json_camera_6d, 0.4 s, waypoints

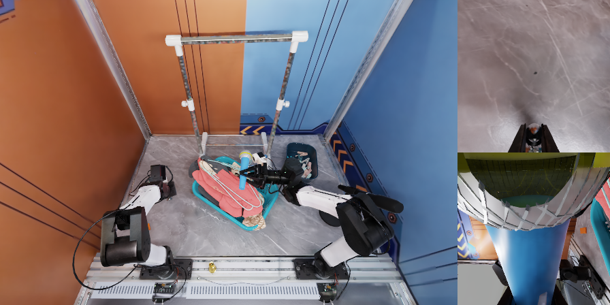R 55 90 739, -100 -5 2, -2 64 77, 28. L -301 193 920, -12 24 96, 96 -23 18, 16. Camera 878, 0 -64 -76
{"right": {"position": [0.055, 0.090, 0.739], "rotation": [0.048, -0.769, 0.638, -0.019, 0.638, 0.770], "gripper": 0.028}, "left": {"position": [-0.301, 0.193, 0.920], "rotation": [-0.267, -0.942, 0.203, 0.956, -0.232, 0.179], "gripper": 0.016}}

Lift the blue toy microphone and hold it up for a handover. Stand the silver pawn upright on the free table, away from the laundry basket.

{"right": {"position": [0.055, 0.090, 0.739], "rotation": [0.050, -0.769, 0.638, -0.024, 0.637, 0.770], "gripper": 0.000}, "left": {"position": [-0.325, 0.132, 0.932], "rotation": [-0.201, -0.961, -0.192, 0.950, -0.239, 0.199], "gripper": 0.000}}
